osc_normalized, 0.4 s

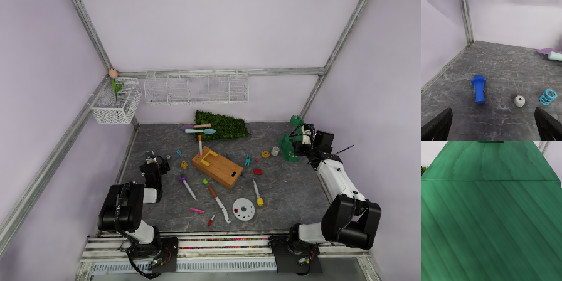R 408 -387 200, 79 -3 -61, -5 -100 -2, 34. L 390 350 102, 92 25 -31, 27 -96 2, 91. Camera -113 59 888, 63 -1 -78, -2 -100 0

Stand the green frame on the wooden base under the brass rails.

[-0.123, 0.317, 0.060, 0.006, -0.008, 0.244, 1.00, 0.000, 0.000, 0.000, 0.000, 0.000, 0.000, -1.00]
